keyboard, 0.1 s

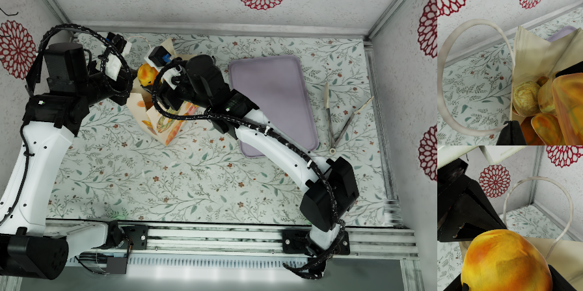R -149 589 355, -84 30 46, 48 0 88, 63. L -212 599 372, 43 60 68, 84 2 -55, 2. Camera 874, 1 96 29, 100 -1 0

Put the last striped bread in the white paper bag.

R> x5 L> x2
